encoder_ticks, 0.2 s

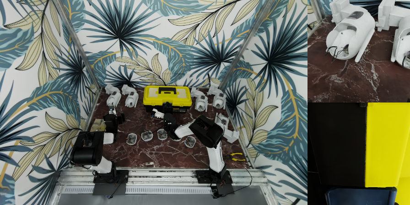R joints 44 119 53 61 47 -85, 436 -44 130, 100 -3 -8, 8 -2 100, 58. L joints 1 88 22 45 -10 -1, 389 339 96, 91 18 -36, 18 -98 -3, 90. Camera -125 58 884, 62 0 -79, 0 -100 0
2554,3402,2654,2738,2580,1080,58,2055,3051,2298,2565,1935,2032,90

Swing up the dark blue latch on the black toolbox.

2555,3393,2651,2717,2580,1085,52,2055,3051,2298,2565,1935,2032,90
